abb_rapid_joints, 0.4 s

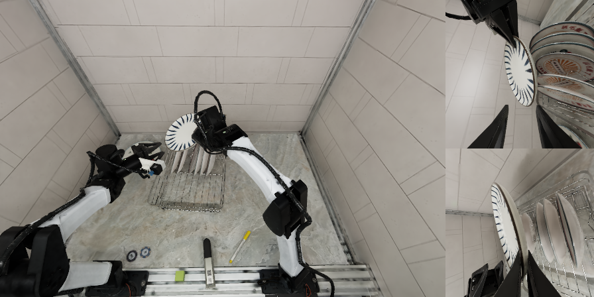R joints 35 117 121 -45 -2 63, 457 26 271, 60 47 -65, -21 -70 -69, 7. L joints 0 82 48 24 42 85, 415 183 252, 72 -68 -14, -24 -6 -97, 42. Camera -52 -61 806, 65 -1 -76, -1 -100 1
T_ROB_R: MoveAbsJ [35.4,117.1,121.4,-44.7,-1.7,63.5], vmax, fine, tool0;
T_ROB_R: g_MoveTo 7.3;
T_ROB_L: MoveAbsJ [0.3,82.4,48.1,23.8,42.3,85.2], vmax, fine, tool0;
T_ROB_L: g_MoveTo 41.7;

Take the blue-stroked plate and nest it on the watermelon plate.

T_ROB_R: MoveAbsJ [35.4,115.9,121.0,-42.1,-1.7,63.3], vmax, fine, tool0;
T_ROB_R: g_MoveTo 0.0;
T_ROB_L: g_MoveTo 42.5;
